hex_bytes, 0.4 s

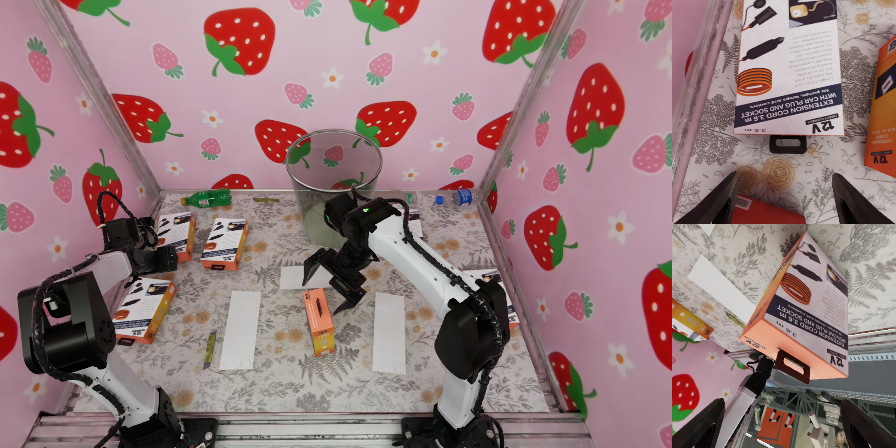R -30 670 351, -51 82 -26, 75 27 -61, 89. L -492 810 531, -9 82 56, 99 0 16, 72. Camera 885, 0 77 63, 100 0 0

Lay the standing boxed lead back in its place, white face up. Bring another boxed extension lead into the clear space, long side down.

87181C80B9B756DC371308008008008008008003D4
